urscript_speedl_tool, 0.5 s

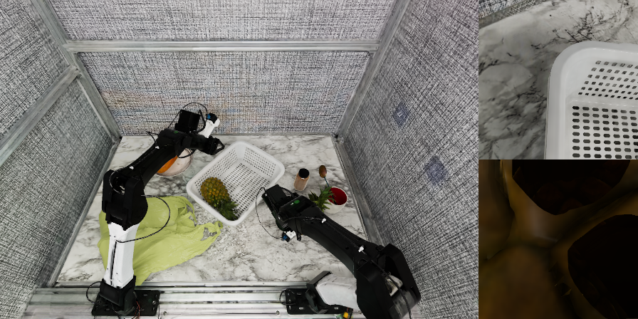R 248 728 379, 64 59 49, -64 5 77, 84. L -95 695 655, 56 67 48, 77 -21 -60, 55. Camera 868, 0 77 64, 100 0 0

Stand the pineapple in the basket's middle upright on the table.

speedl(in_tool([0.045, -0.035, 0.031, 0.02, -0.33, -0.06]), a=5) # right
rq_move(138) # right
speedl(in_tool([-0.001, 0.001, 0.000, 0.00, 0.00, 0.00]), a=5) # left
rq_move(105) # left
